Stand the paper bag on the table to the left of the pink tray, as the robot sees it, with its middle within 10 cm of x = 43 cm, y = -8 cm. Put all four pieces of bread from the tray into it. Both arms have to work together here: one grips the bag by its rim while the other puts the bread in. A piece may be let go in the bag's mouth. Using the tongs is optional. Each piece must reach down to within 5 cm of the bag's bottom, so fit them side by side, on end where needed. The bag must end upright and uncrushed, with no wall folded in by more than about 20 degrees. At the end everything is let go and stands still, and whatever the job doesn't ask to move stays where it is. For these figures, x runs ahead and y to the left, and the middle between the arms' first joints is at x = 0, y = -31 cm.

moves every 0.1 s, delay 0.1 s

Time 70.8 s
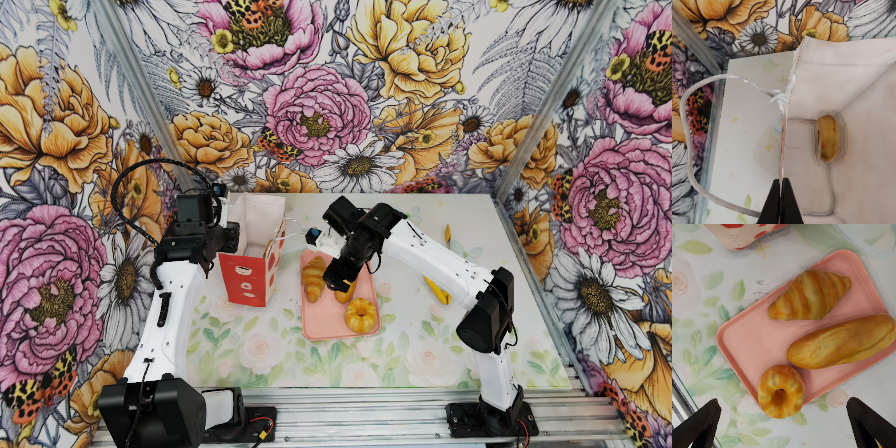C550 R504681363473595515545499589093 L433659382494568573599514496002

R532536475491497480500
R528534477491497481500
R523532480491498483500
R520532483492498484500
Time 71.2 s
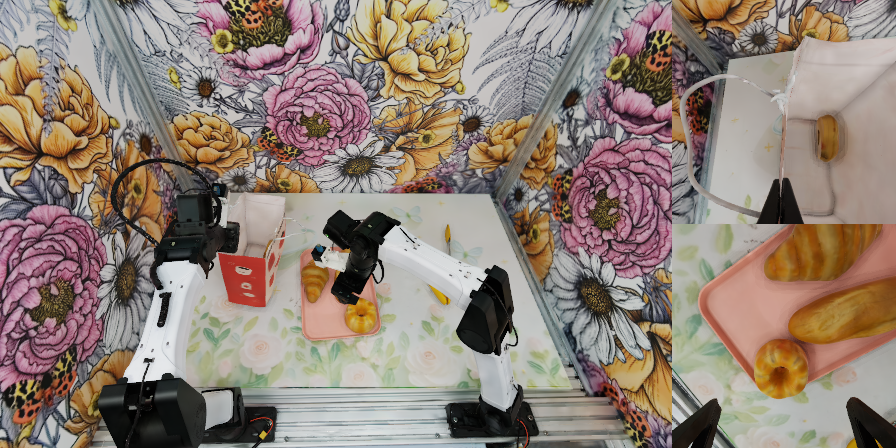C550 R511690358488599508543498590093 L433659382494568573599514496002

R518533484491498485500
R517534484491498485500
R515530485492498487500
R514528486492498488500
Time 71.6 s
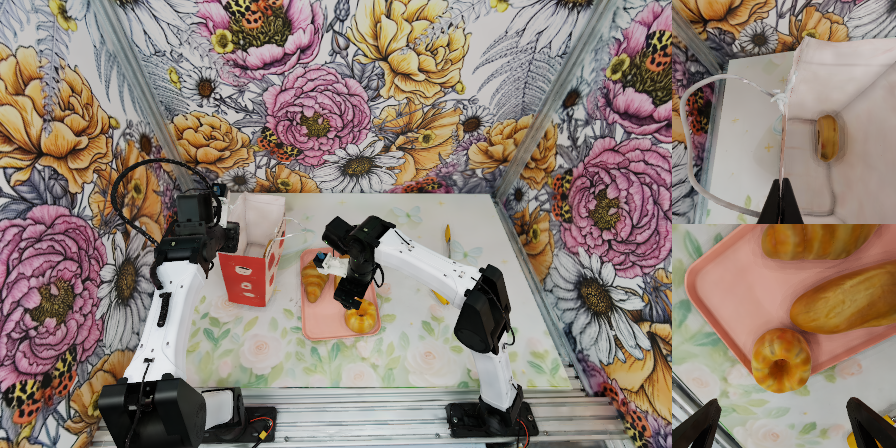C550 R514694357495600506543497590093 L433659382494568573599514496002

R513526487492498489500
R513526487492498489500
R513528487492498488500
R514528486492499488500
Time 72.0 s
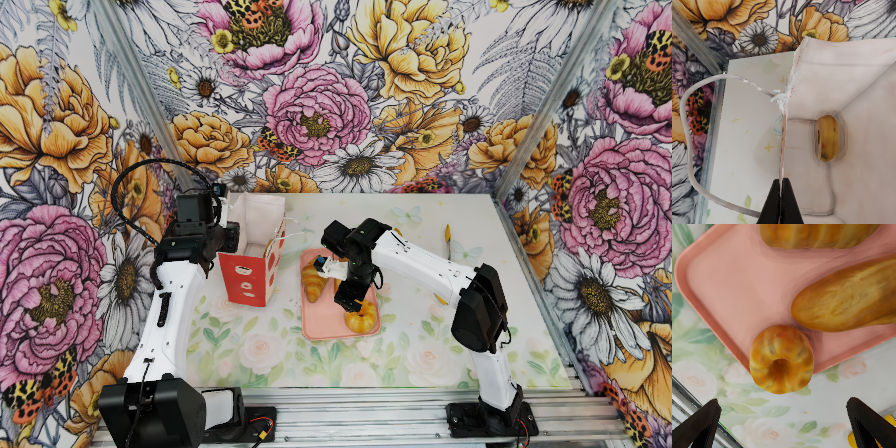C550 R514697356498600504542497591093 L433659382494568573599514496002

R513526487492499488500
R512522487493499490500
R511519488493499491500
R510516488494499492500
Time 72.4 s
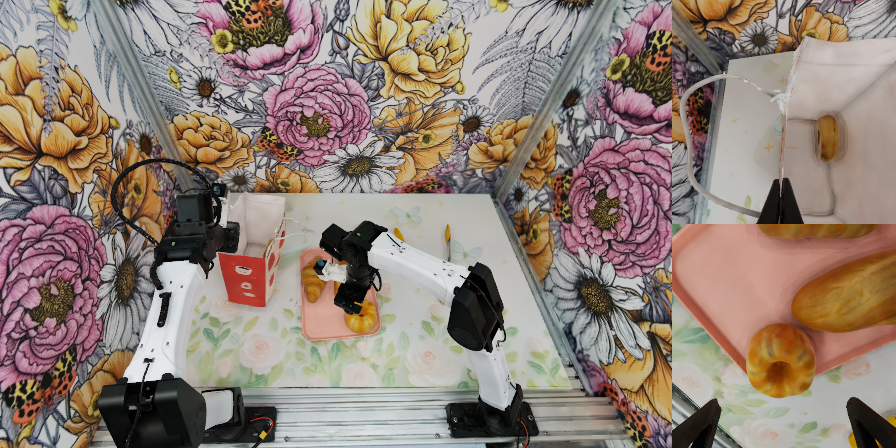C550 R515700356501600503542497591093 L433659382494568573599514496002

R510516488494499492500
R510516488494499492500
R509515489494499493500
R507511492496499495500
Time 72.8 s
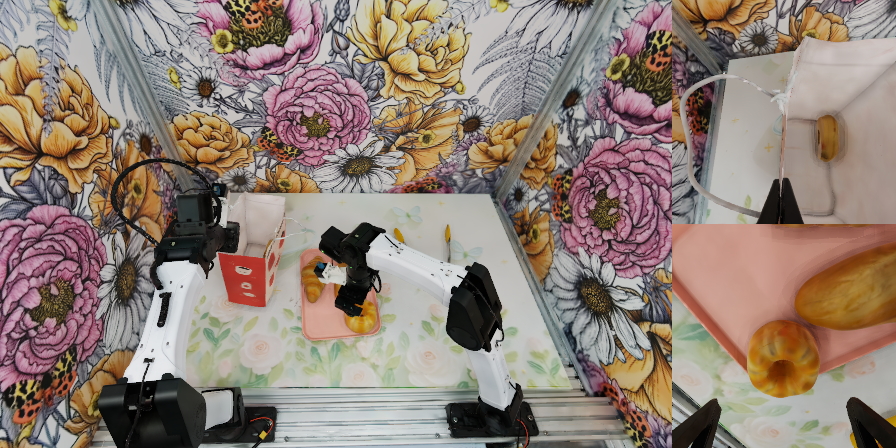C550 R516702355504600500541498591093 L433659382494568573599514496002

R505504496498500497500
R502500498
hold
hold
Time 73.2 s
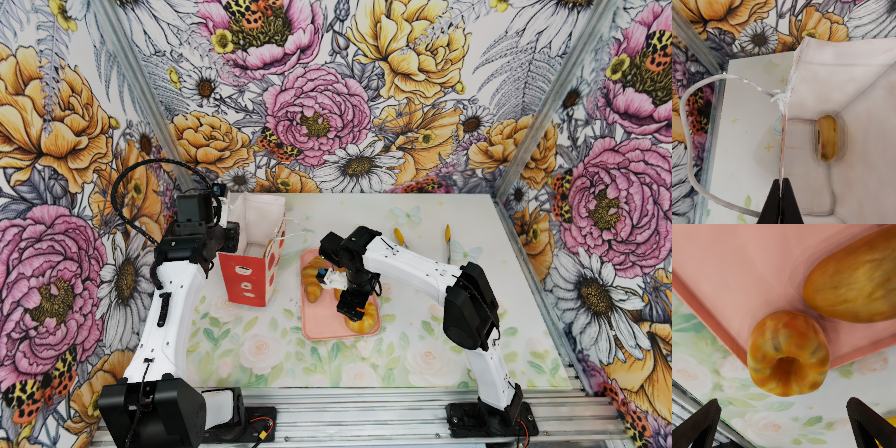C550 R518704353508600497541499591093 L433659382494568573599514496002

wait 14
R501507501
R502516502
R503524502500499501500
R502524504
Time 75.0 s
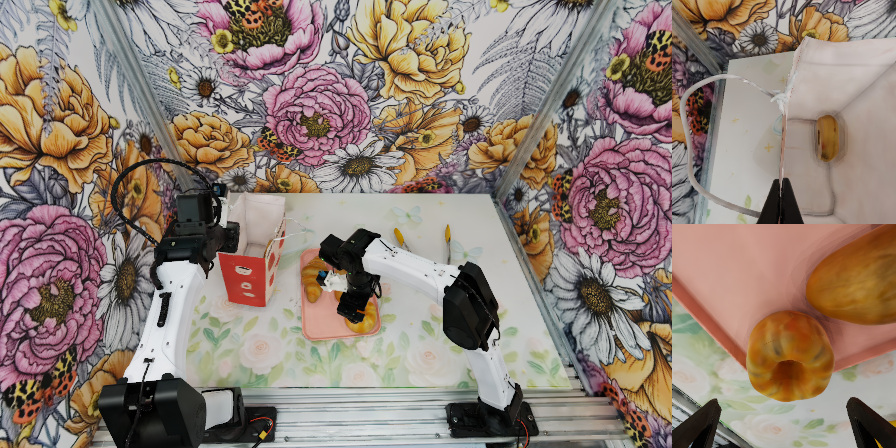C550 R518707352510599496541499591093 L433659382494568573599514496002

R500520506502499503500
R498516507502499504500
R498513506502500504500
R498510505502500503500
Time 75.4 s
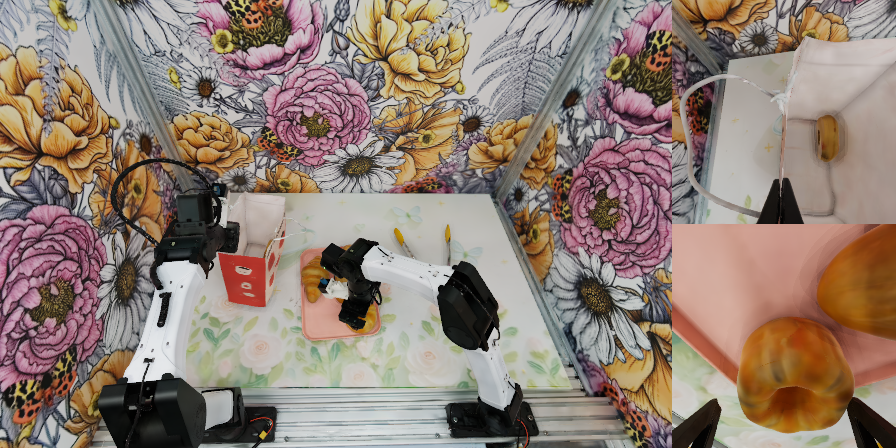C550 R519714352510599496540499592093 L433659382494568573599514496002

R498507505501500503500
R499506505
R500507504
R501510503
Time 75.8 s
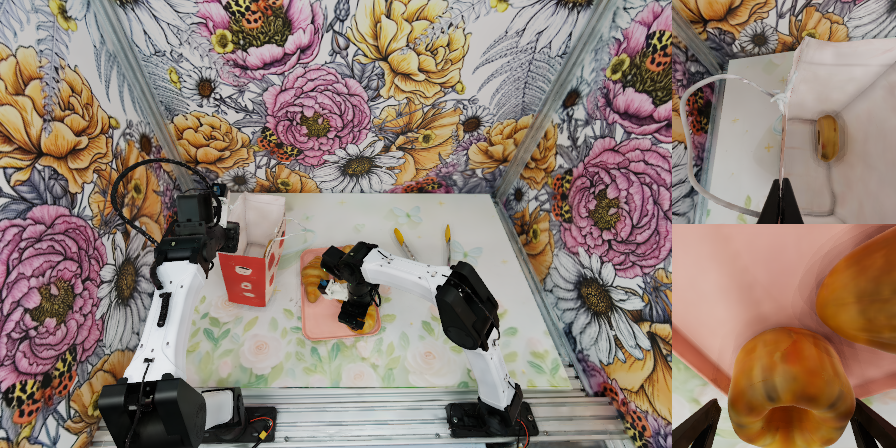C550 R519717353509600498540498592093 L433659382494568573599514496002

R501509502
R501507503
R501505502
R501503502
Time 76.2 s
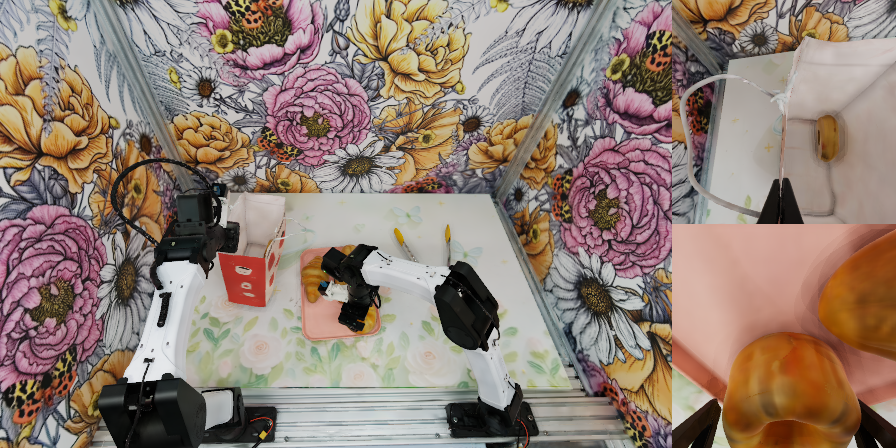C550 R519718353508600498540498592093 L433659382494568573599514496002

R502503502
R502503502
R502503502
R502503501
R501502500
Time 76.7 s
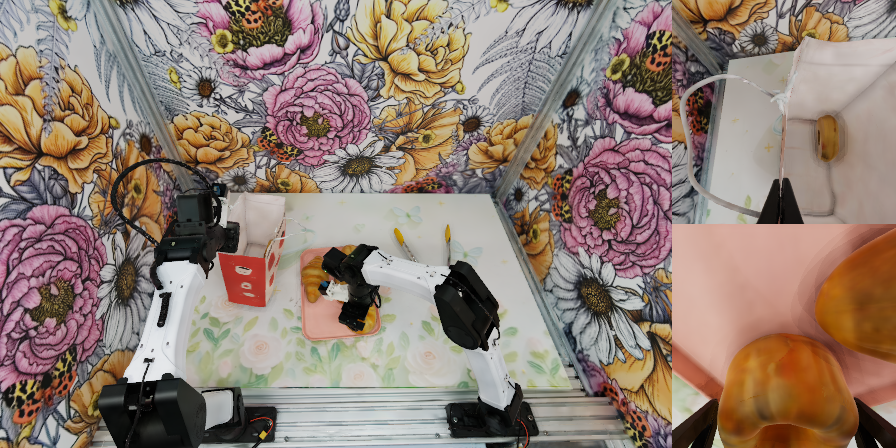C550 R519719353508600499540498592093 L433659382494568573599514496002

hold
hold
hold
hold
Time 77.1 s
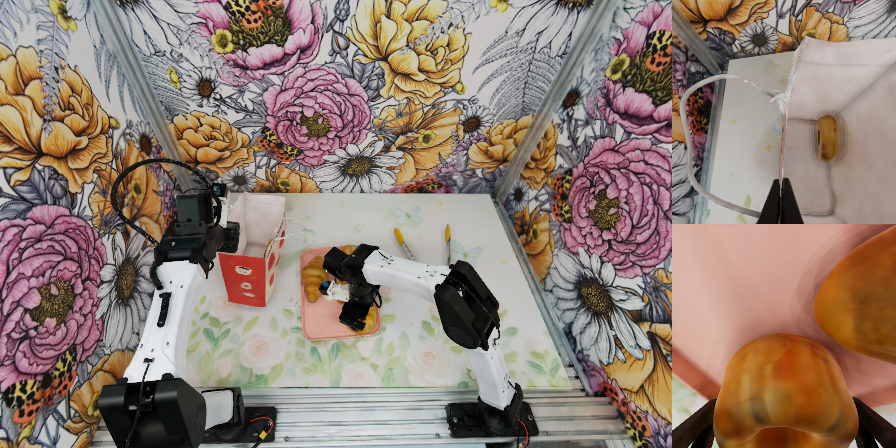C550 R519719353507600498540499592093 L433659382494568573599514496002

hold
R500500500500500500495
R500500500500500499495
R500500500500500499492
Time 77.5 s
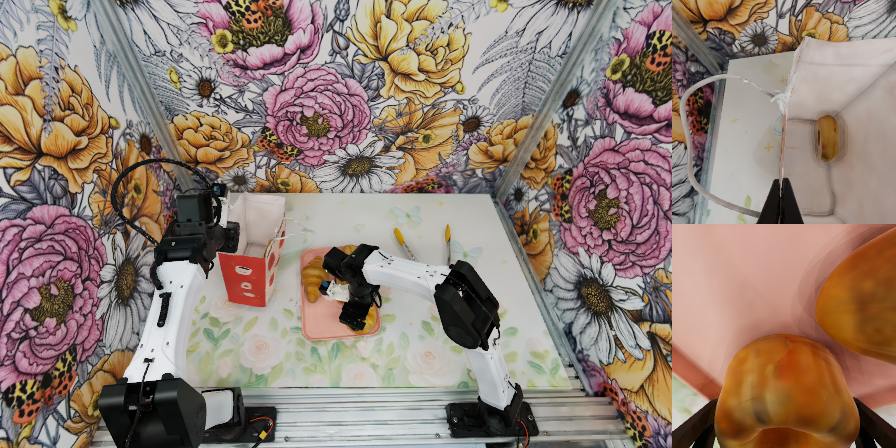C550 R519719353507600498540499592090 L433659382494568573599514496002

R500500500500500499492
R500500500500500499492
R500500500500500500492
R500500500500500500492
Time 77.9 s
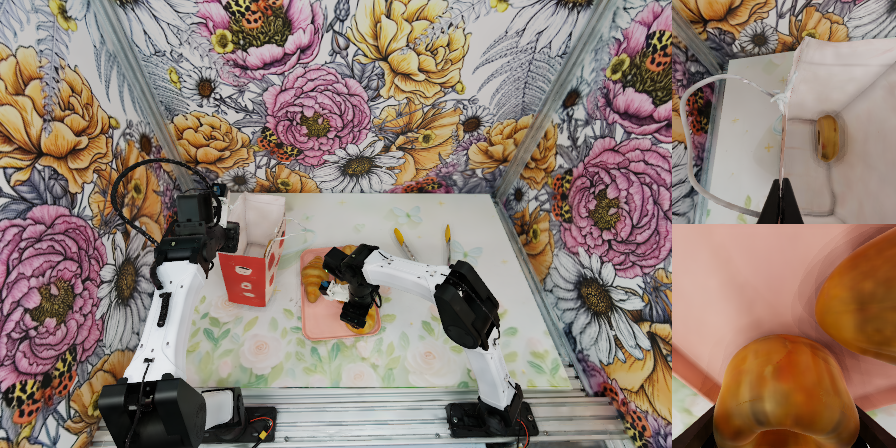C550 R519719353507600498540499592080 L433659382494568573599514496002

R500500500500500499492
R500500500500500499495
R500500501500500500495
R500499501501500500506
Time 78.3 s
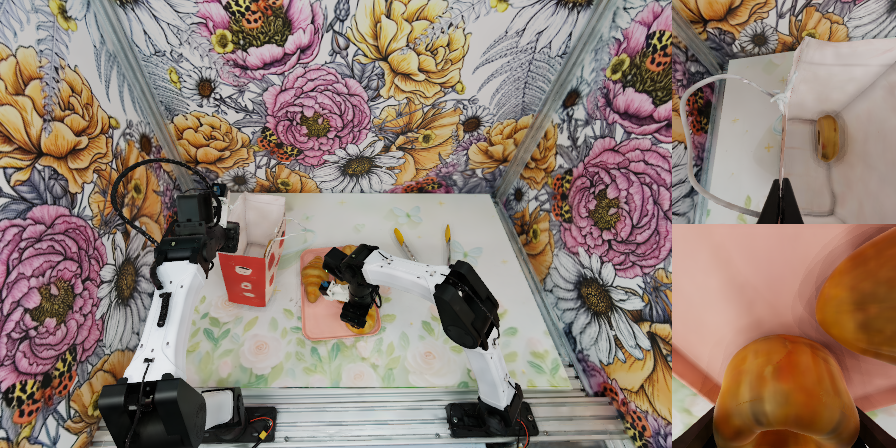C550 R519719353507600498540499592079 L433659382494568573599514496002

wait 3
R501489501
R500479501
R497464501501500502500 L497500497502500499500
R494454501502500504500 L495500493503500498500
R496458499502500504500 L496500492504501498500
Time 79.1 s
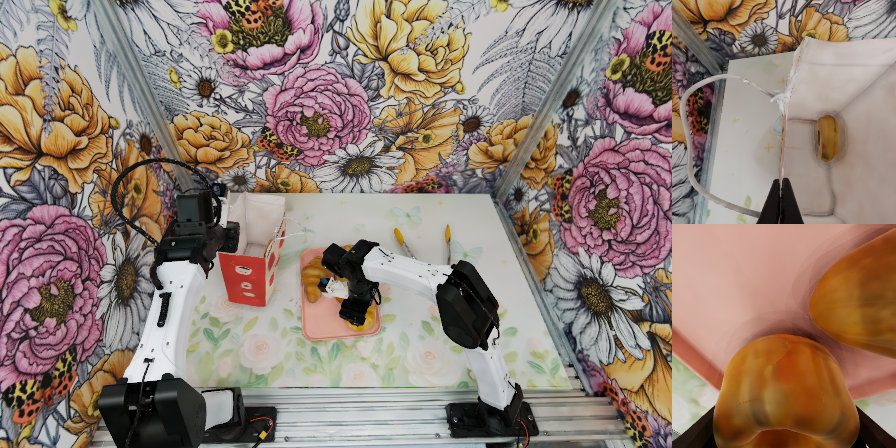C550 R518713354507600498540499592079 L433659382494567574599513496002

R492456497504499508500 L495501489505501497500
R486454495506498513500 L495502489505502497500
R482455496507498515500 L496504491504502497500
R474452496509497519500 L496504491505503497500
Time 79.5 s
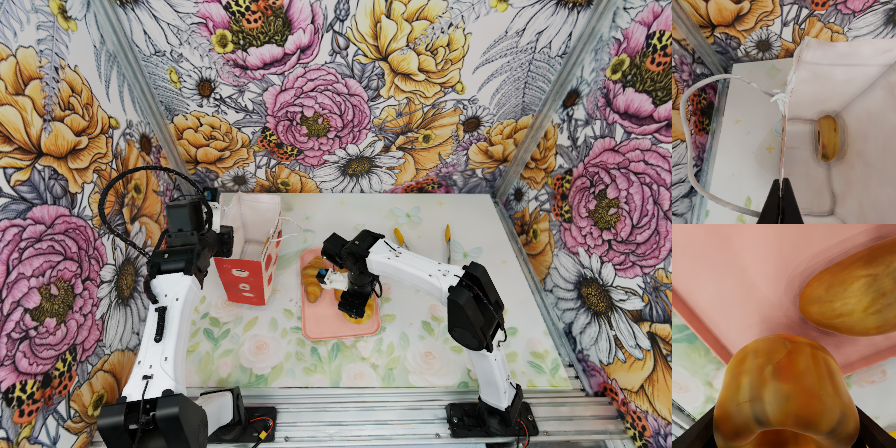C550 R516705355502600501540498592079 L431658378495563577599511498002

R468451497510497521500 L497504491506504497500
R470457498509497520500 L498504491505504497500
R467454499509497522500 L498503491505504497500
R465452500510498524500 L498502492506504497500
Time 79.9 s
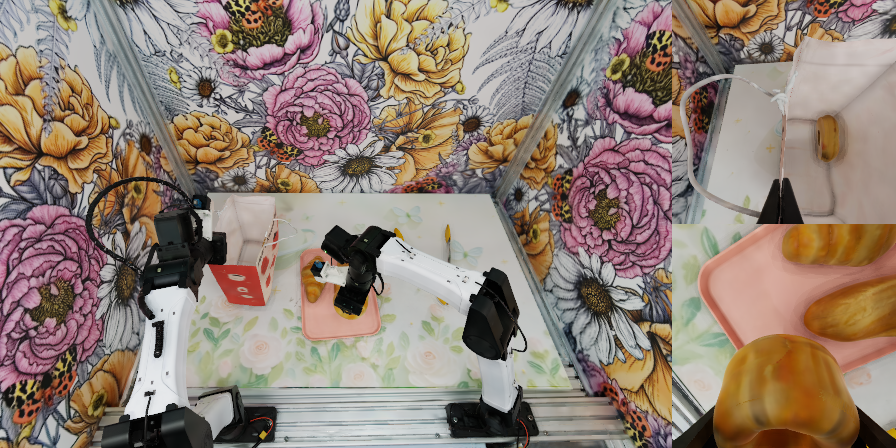C550 R510694353487599508537497593079 L428658375497559581600506499002

R467454501510498522500 L498505492505504498500
R465450501511498524500 L499505492505504498500
R463448501511498525500 L499504492506505498500
R466451501510498523500 L499504493505505498500
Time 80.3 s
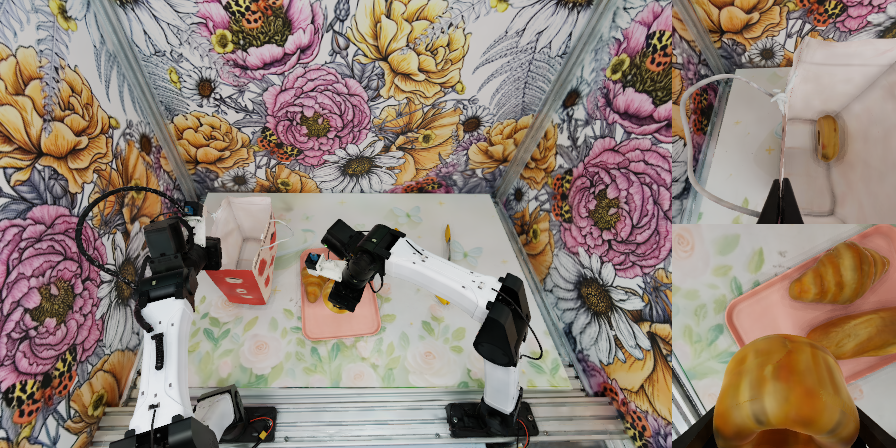C550 R504685353472595515536495593079 L426659372499555584600503499002

R464448501511497525500 L499504492505505498500
R462444500511497526500 L500504493506505498500
R465447500511497525500 L500505493505505499500
R464443500511497526500 L500505493505505499500
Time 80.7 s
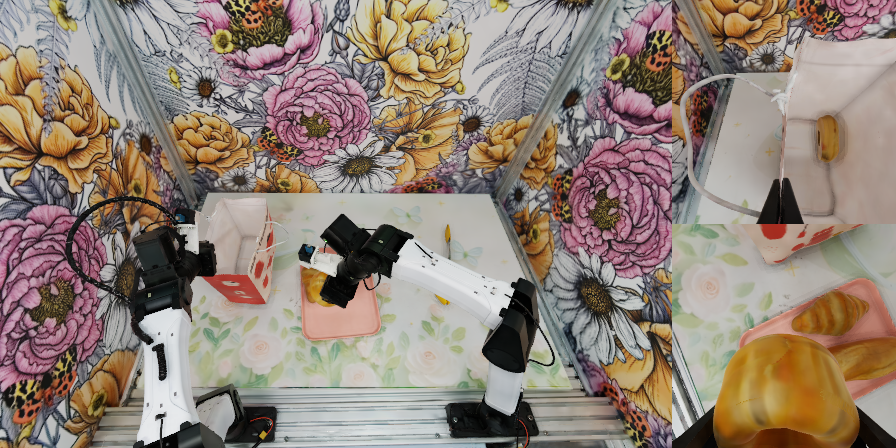C550 R497677353460589520535494594079 L424659370501551586600500499002

R463439500512497527500 L500504493505505499500
R467443500511497525500 L501505494505504499500
R465440500512497527500 L503505496503504499500
R463436501512497528500 L505504499502504500500
